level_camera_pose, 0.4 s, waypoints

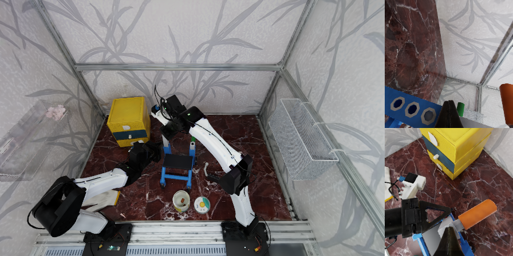R -122 613 485, -51 79 36, 58 1 81, 0. L -152 724 491, 40 31 86, 5 -95 32, 0. Camera 903, 1 77 64, 100 -1 0
R470653371449579536558501581000 L462681373540531586505405532000

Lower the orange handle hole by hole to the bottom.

R470657371450579535558501581000 L465680371547530583505405532000
